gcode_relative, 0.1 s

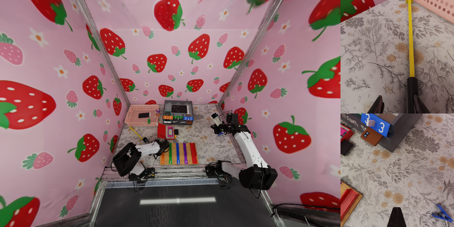R 291 -276 205, 56 32 -77, 50 -87 0, 0. L 196 279 59, 47 63 -61, 78 -63 -5, 40. Camera -119 87 893, 63 -2 -77, -3 -100 0

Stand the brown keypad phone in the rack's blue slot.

T2 G91 G1 X0.0 Y0.0 Z0.0 A0.0 B0.0 C0.0 S40.1
